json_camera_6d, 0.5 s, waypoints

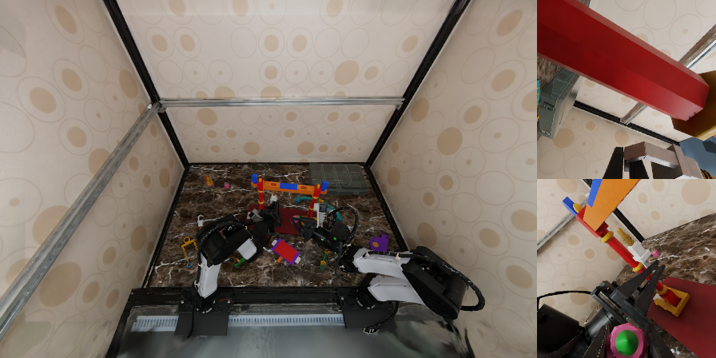R 109 162 782, -78 -45 43, 47 3 88, 27. L 34 110 875, 34 -75 57, -46 -66 -60, 4. Camera 897, 0 -65 -76
{"right": {"position": [0.109, 0.162, 0.782], "rotation": [0.412, -0.893, -0.184, 0.467, 0.033, 0.884], "gripper": 0.027}, "left": {"position": [0.034, 0.110, 0.875], "rotation": [-0.821, 0.062, 0.568, -0.462, -0.656, -0.597], "gripper": 0.004}}

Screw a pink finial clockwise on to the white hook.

{"right": {"position": [0.109, 0.162, 0.781], "rotation": [0.413, -0.892, -0.185, 0.465, 0.032, 0.885], "gripper": 0.013}, "left": {"position": [0.033, 0.095, 0.857], "rotation": [-0.812, 0.072, 0.580, -0.487, -0.631, -0.603], "gripper": 0.000}}
